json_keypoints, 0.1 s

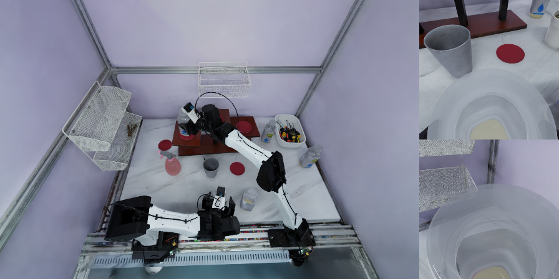R 486 177 270, 53 80 -28, 84 -53 9, 62. L 155 14 112, 86 -23 -46, -26 -97 -1, 91. Camera -117 74 883, 62 -2 -79, -3 -100 1
{"right": {"points": [422.0, 81.3, 304.1, 450.9, 198.9, 266.6, 520.3, 155.6, 273.9]}, "left": {"points": [51.7, 40.8, 166.5, 140.7, -40.0, 111.4, 169.3, 67.0, 112.1]}}

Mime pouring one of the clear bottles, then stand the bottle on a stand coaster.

{"right": {"points": [422.0, 81.3, 304.1, 438.5, 206.7, 265.3, 532.7, 147.8, 275.2]}, "left": {"points": [51.7, 40.8, 166.5, 145.8, -20.8, 111.5, 164.2, 47.8, 112.0]}}
